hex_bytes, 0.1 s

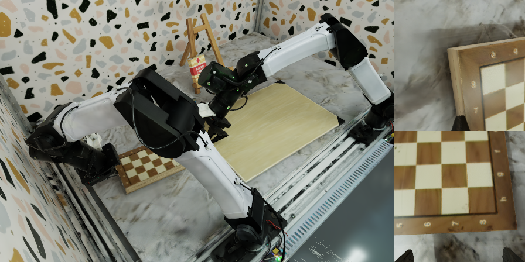R 9 595 592, -53 80 -27, -46 -1 89, 80. L -226 595 452, 22 90 38, 86 -37 36, 0. Camera 637, 0 70 72, 100 0 0

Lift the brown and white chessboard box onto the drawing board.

7EB7FD84F80680B7F928F7F08128507F18067FEFFF
